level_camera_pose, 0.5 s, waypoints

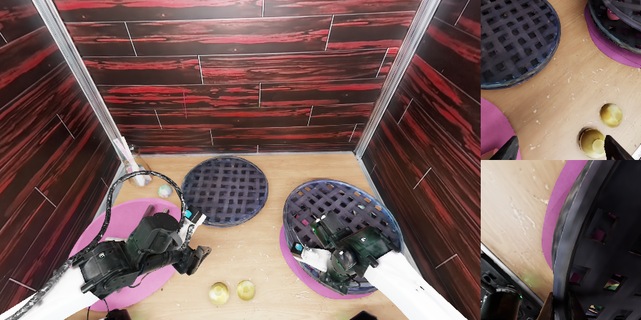R 226 668 213, 5 99 13, 49 -14 86, 14. L -132 597 274, 48 71 52, 77 -4 -64, 76. Camera 796, -2 71 70, 100 3 0
R557667303505599513549486586014 L467649318548571552577496436076

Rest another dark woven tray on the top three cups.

R558674303508599513550485585000 L467649318548571552577495436076
